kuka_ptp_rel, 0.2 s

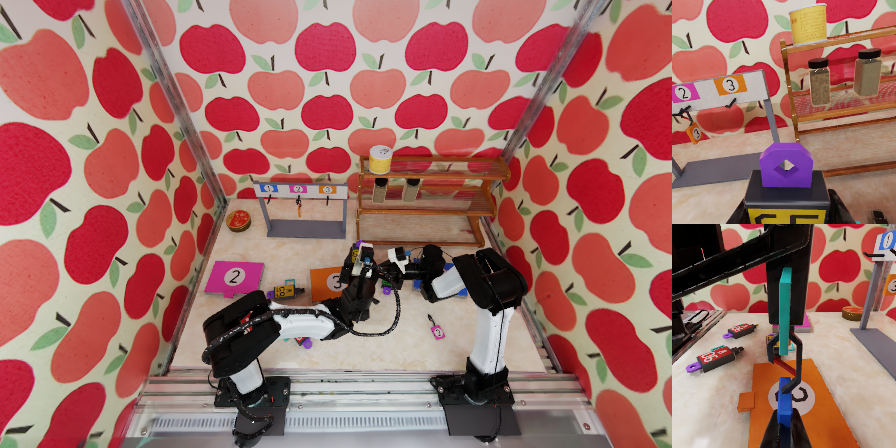R joints 17 117 39 73 -71 -4, 314 -43 121, 3 100 -3, 100 -3 -1, 7. L joints -62 95 45 46 -58 5, 314 8 226, 100 -8 -4, -8 -99 -14, 44. Camera -131 77 889, 64 0 -77, -1 -100 0

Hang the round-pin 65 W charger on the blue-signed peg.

R: PTP_REL {A1 -0.01, A2 0.24, A3 -0.05, A4 0.19, A5 0.52, A6 0.55}
R: GRIP(22.3)
L: GRIP(0.0)
